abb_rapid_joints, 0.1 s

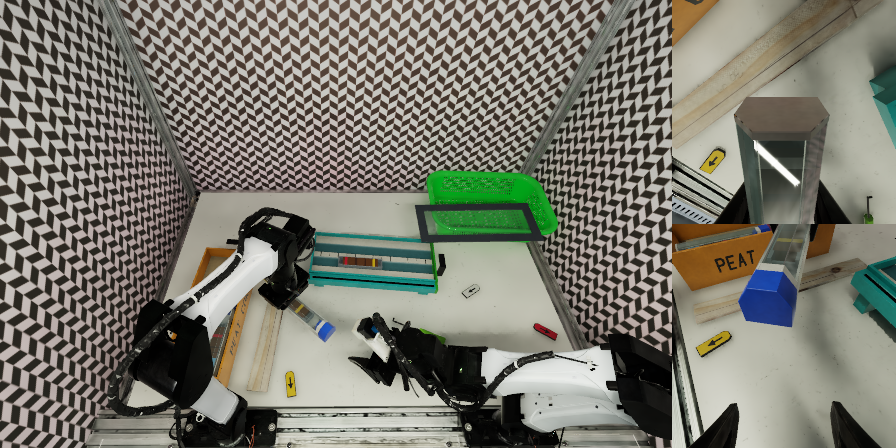R joints 70 70 26 12 9 4, 140 20 121, 42 74 -53, 87 -49 1, 58. L joints -26 88 72 -72 0 -77, 246 187 143, 3 0 -100, 77 -64 3, 37. Camera -129 80 883, 63 -1 -77, -1 -100 1
T_ROB_R: MoveAbsJ [70.5,70.4,26.3,12.1,9.2,4.2], vmax, fine, tool0;
T_ROB_R: g_MoveTo 57.6;
T_ROB_L: MoveAbsJ [-26.2,87.9,72.5,-72.2,-0.2,-77.2], vmax, fine, tool0;
T_ROB_L: g_MoveTo 36.6;

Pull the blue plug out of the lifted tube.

T_ROB_R: MoveAbsJ [71.1,71.1,27.3,15.7,10.7,4.6], vmax, fine, tool0;
T_ROB_R: g_MoveTo 57.9;
T_ROB_L: MoveAbsJ [-29.7,87.4,70.0,-71.3,-1.9,-86.6], vmax, fine, tool0;
T_ROB_L: g_MoveTo 24.6;
